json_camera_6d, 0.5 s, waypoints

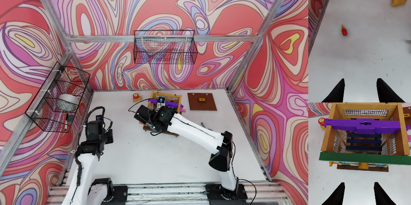R 28 88 782, 9 -3 100, 99 14 -9, 46. L -268 176 820, -12 -2 99, 98 -15 12, 48. Camera 905, -1 -63 -77
{"right": {"position": [0.028, 0.088, 0.782], "rotation": [0.134, -0.990, -0.044, 0.987, 0.137, -0.088], "gripper": 0.046}, "left": {"position": [-0.268, 0.176, 0.820], "rotation": [-0.147, -0.988, -0.038, 0.982, -0.151, 0.118], "gripper": 0.048}}

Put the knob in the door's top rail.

{"right": {"position": [0.089, 0.079, 0.757], "rotation": [0.015, -0.989, 0.144, 0.997, 0.025, 0.068], "gripper": 0.000}, "left": {"position": [-0.308, 0.169, 0.892], "rotation": [-0.281, -0.955, -0.098, 0.928, -0.296, 0.226], "gripper": 0.049}}
